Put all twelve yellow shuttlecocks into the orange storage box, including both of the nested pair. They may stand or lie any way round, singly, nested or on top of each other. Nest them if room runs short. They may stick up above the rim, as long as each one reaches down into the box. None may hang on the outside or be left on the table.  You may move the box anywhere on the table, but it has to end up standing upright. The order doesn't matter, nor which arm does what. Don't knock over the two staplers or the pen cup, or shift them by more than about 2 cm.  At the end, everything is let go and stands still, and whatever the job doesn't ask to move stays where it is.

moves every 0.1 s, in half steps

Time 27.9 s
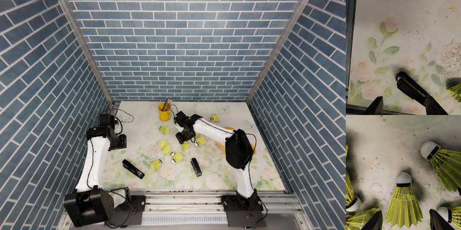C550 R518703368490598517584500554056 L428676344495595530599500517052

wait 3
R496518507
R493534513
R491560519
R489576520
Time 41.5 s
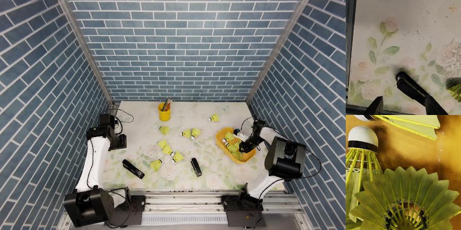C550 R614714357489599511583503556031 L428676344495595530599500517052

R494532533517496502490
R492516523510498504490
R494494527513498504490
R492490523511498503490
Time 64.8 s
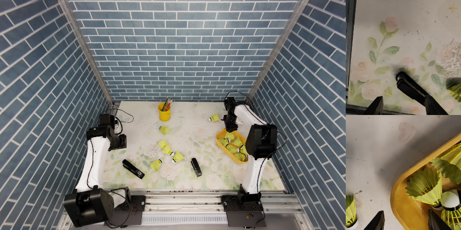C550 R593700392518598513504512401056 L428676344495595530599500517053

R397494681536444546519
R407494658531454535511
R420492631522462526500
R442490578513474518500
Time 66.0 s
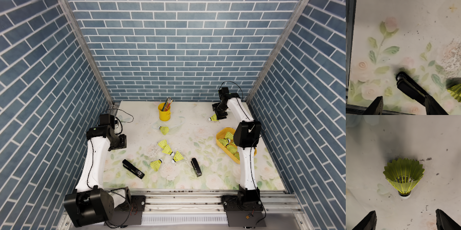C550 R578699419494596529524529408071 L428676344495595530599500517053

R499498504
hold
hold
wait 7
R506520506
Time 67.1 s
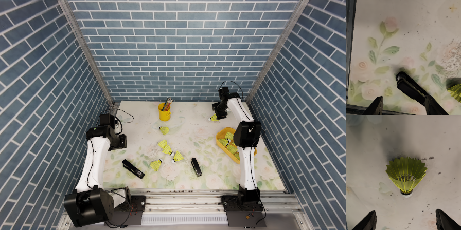C550 R578699419493595529525530408071 L428676344495595530599500517053

R509540508
R507568515500498500500
R505592518
R502590521
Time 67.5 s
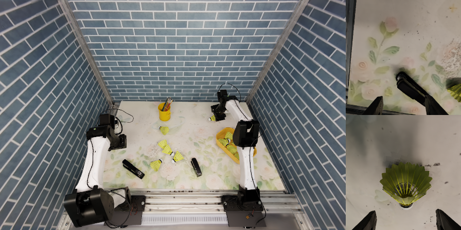C550 R578708421493595529525530408071 L428676344495595530599500517053

R501578523
R500550517
R502530513
R503516506
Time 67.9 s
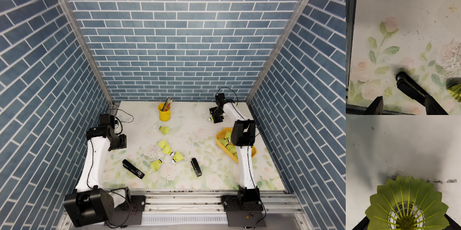C550 R578716424493595530526531408071 L428676344495595530599500517053

R501510501
R503510497
R503512494
R503512494
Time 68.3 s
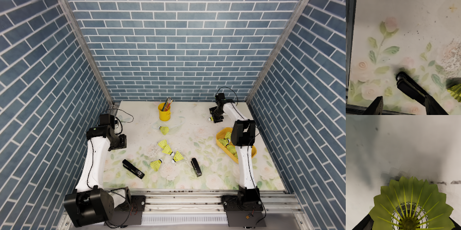C550 R578716425493595531526532409071 L428676344495595530599500517053

R503512494
R503512494
R503510494
R503506494
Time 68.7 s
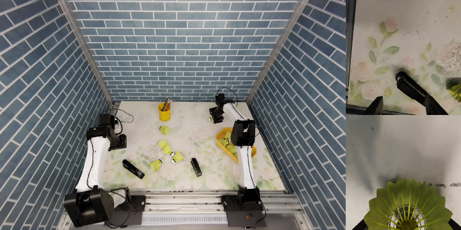C550 R578717424493595530526531408071 L428676344495595530599500517053

R501502496
hold
hold
R500498497499500499460
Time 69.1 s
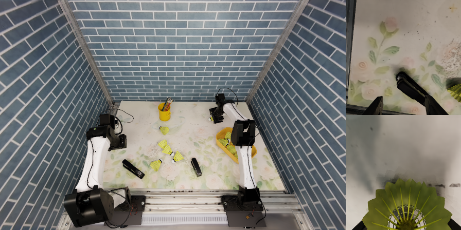C550 R578718424493595530526531408062 L428676344495595530599500517053

R501498496499500499460
R504456487500500500460
R505418474500500500460
R513384449500478497460
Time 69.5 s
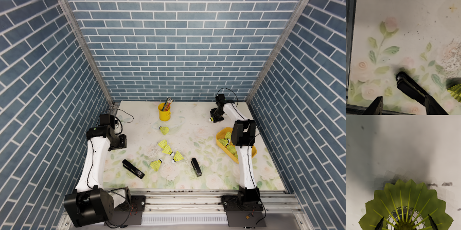C550 R578718423493596527526528408046 L428676344495595530599500517053

R520350430503456497460
R524354426508424497490
R524378426511400497490
R518420423513384495490
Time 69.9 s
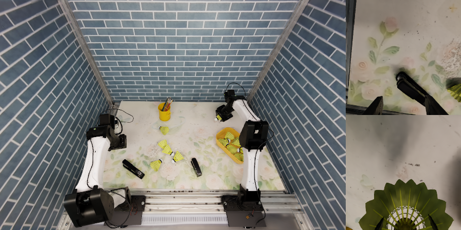C550 R584700411486596525556528422046 L428676344495595530599500517053

R511448422514374497490
R505452425521370501490
R503444433531368505490
R503436436541368509490
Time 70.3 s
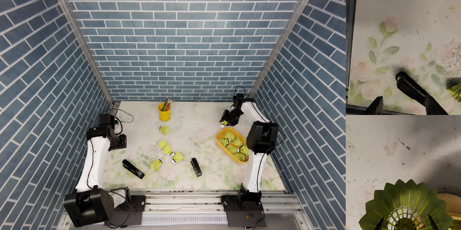C550 R589699398473595516589531467046 L428676344495595530599500517053

R501432438548370510490
R500434436555372511490
R499436438560374513490
R498438435570376514490
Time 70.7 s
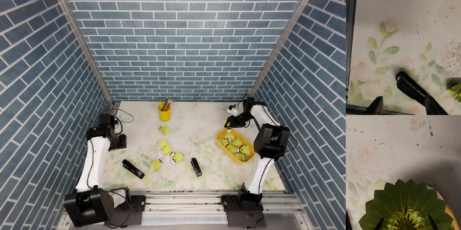C550 R594696388459590515589535529046 L428676344495595530599500517053

R498436432575380514490
R502434422584386514490
R504428421591390512490
R504428418582414509490
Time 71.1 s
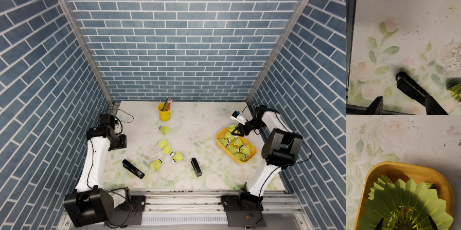C550 R599692376446582519559521578046 L428676344495595530599500517053

R504428421570436508490
R492476448548458507490
R482524475531474508490
R480568495519484507490
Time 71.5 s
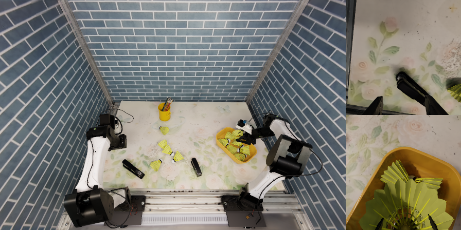C550 R601694366441577523542505590046 L428676344495595530599500517053

R483586509516492507490
R489582520514496505490
R492576523514498505490
R495538526513498504490
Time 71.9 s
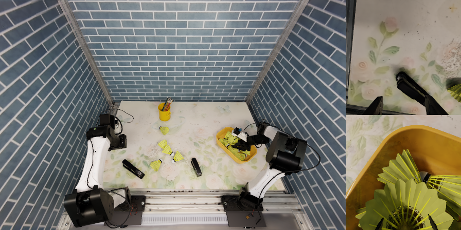C550 R599708365439575524540504591046 L428676344495595530599500517053

R499514524513498501490
R496498516507498501490
R493492507
R492492503
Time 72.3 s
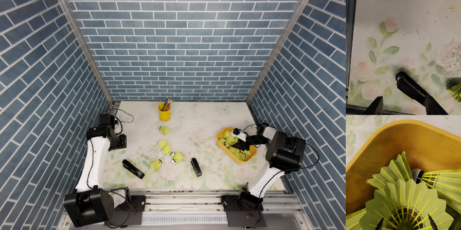C550 R600710367440575526540500592046 L428676344495595530599500517053

R492490503
R490490502
R490492502
R493492502
R494492503
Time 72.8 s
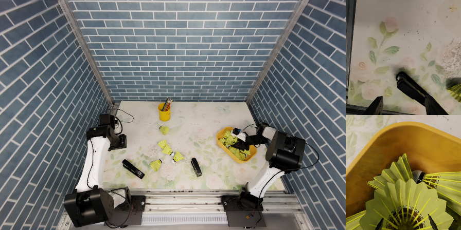C550 R599710367439575526539500592046 L428676344495595530599500517053

R496492502
R497494503
R500494503
R502496504
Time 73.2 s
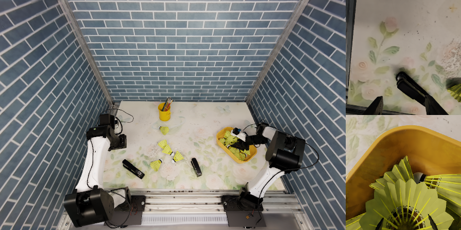C550 R599710367438574526539501592046 L428676344495595530599500517053

R502496504
hold
hold
hold
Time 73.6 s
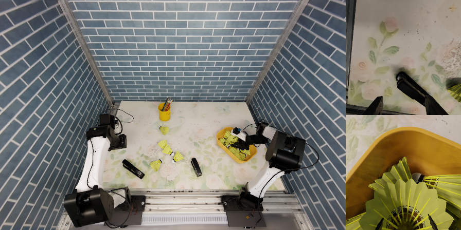C550 R599709368438574526539500592046 L428676344495595530599500517053

R501500499500500500531
R504498498500500500531
R520464491500500500527
R539430485
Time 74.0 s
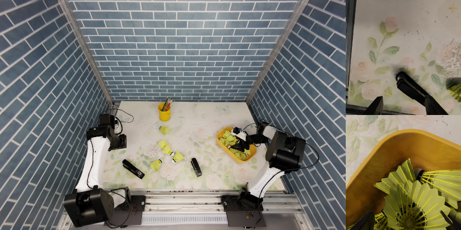C550 R600707368437574526539501592075 L428676344495595530599500517053

R531382485
R514350480
R439388489493488493500
R377442499484478490500
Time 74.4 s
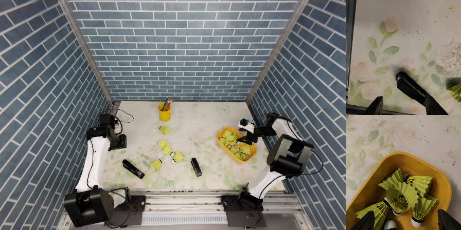C550 R603689370439574529539496592075 L428676344495595530599500517053

R335500508473476485500
R341528519470482479500
R361532536478498471505
R370538550484510465505
